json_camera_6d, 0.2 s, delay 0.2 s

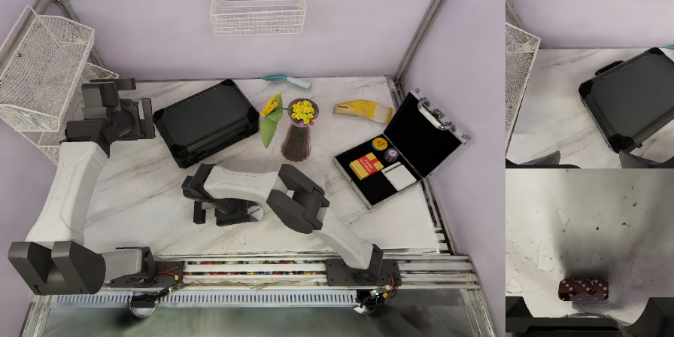R 7 135 910, 36 43 83, -4 -88 47, 46. L -311 -102 813, -1 -33 94, 100 -3 0, 74. Camera 887, -2 -48 -88
{"right": {"position": [0.007, 0.135, 0.910], "rotation": [-0.934, 0.197, 0.297, -0.035, -0.881, 0.472], "gripper": 0.046}, "left": {"position": [-0.311, -0.102, 0.813], "rotation": [-0.026, -0.944, -0.329, 1.000, -0.028, 0.001], "gripper": 0.074}}

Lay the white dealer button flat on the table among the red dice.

{"right": {"position": [0.004, 0.143, 0.918], "rotation": [-0.937, 0.197, 0.288, -0.037, -0.877, 0.479], "gripper": 0.040}, "left": {"position": [-0.311, -0.102, 0.814], "rotation": [-0.027, -0.945, -0.327, 1.000, -0.029, 0.002], "gripper": 0.074}}
